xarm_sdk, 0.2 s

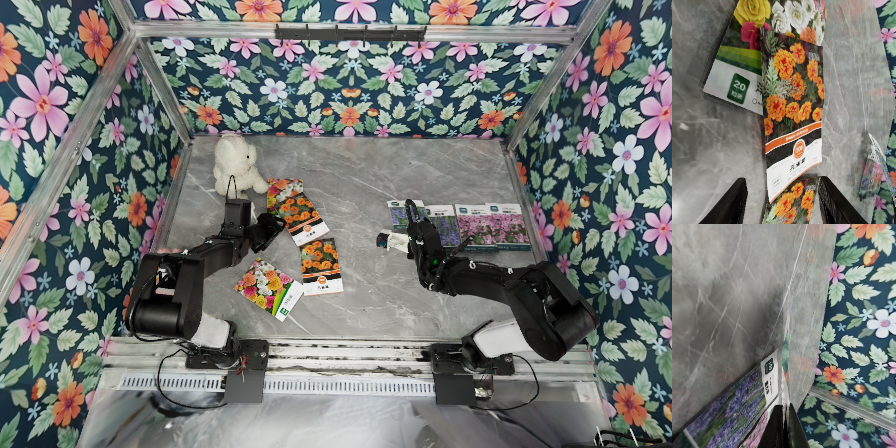R 335 -183 92, 86 -2 -51, 51 2 86, 3. L 338 206 66, 59 -44 -68, 34 -63 70, 49. Camera -150 37 948, 50 0 -87, 2 -100 0
right.set_servo_cartesian([335.1, -183.2, 91.9, 120.8, 1.8, 89.7])
right.set_gripper_position(30)
left.set_servo_cartesian([337.7, 206.1, 65.5, 134.3, -12.7, 41.4])
left.set_gripper_position(450)

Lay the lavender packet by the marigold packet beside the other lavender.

right.set_servo_cartesian([336.5, -177.5, 75.7, 119.2, 0.5, 91.1])
right.set_gripper_position(146)
left.set_servo_cartesian([343.7, 202.9, 62.2, 126.5, -10.6, 44.7])
left.set_gripper_position(462)
